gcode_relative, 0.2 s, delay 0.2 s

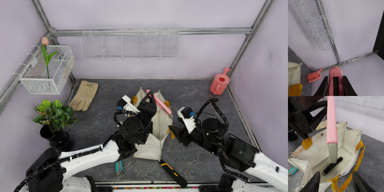R 215 -77 278, 69 62 -38, 66 -75 -1, 53. L 307 29 352, 95 -25 17, -23 -23 95, 24. Camera -115 59 866, 63 -1 -77, -1 -100 0

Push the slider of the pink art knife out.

T1 G91 G1 X-0.3 Y0.0 Z1.6 A0.2 B-0.1 C0.0 S54.0
T2 G91 G1 X-0.1 Y0.2 Z-0.4 A0.1 B0.1 C0.0 S0.0
